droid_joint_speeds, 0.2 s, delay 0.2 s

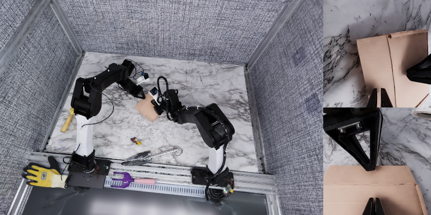R joints 36 115 54 26 -18 -10, 371 30 53, 46 71 -53, 83 -55 -1, 4. L joints -14 131 99 -56 39 22, 401 91 47, -12 -61 -78, -58 -60 55, 6. Camera -106 -50 915, 46 3 -89, 9 -100 2

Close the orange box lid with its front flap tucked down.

[0.00, 0.01, 0.00, 0.02, 0.00, 0.00, 0.97, -0.01, 0.01, -0.03, 0.04, 0.00, -0.01, 0.94]
